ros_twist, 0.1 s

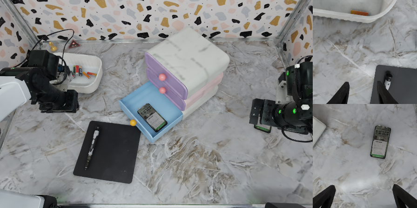R 271 -317 161, 37 -8 -93, -21 -98 -1, 88. L 330 305 103, 25 0 -97, 1 -100 0, 44. Camera 7 -5 697, 50 3 -87, 3 -100 -2

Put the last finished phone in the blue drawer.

right_twist: {linear: {x: 0.119, y: -0.138, z: -0.191}, angular: {x: -0.01, y: 0.05, z: -0.36}}
right_gripper: {position: 0.089}
left_twist: {linear: {x: 0.000, y: 0.000, z: 0.000}, angular: {x: 0.00, y: 0.00, z: 0.00}}
left_gripper: {position: 0.043}
